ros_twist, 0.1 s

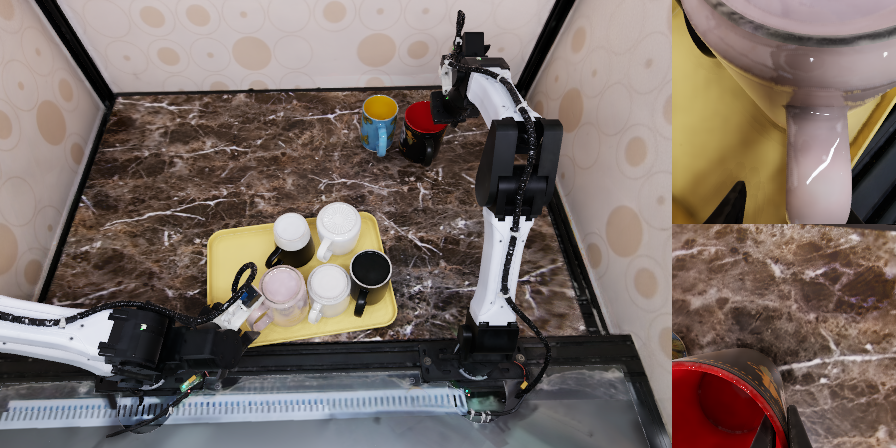R 545 -317 97, 46 1 -89, 7 -100 2, 9. L 68 128 46, 46 -41 -79, -72 -69 -7, 49. Camera -167 -45 821, 51 -1 -86, -3 -100 -1

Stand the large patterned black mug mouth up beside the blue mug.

right_twist: {linear: {x: 0.000, y: 0.000, z: 0.000}, angular: {x: 0.00, y: 0.00, z: 0.00}}
right_gripper: {position: 0.000}
left_twist: {linear: {x: 0.000, y: -0.004, z: -0.005}, angular: {x: 0.00, y: 0.00, z: 0.00}}
left_gripper: {position: 0.048}
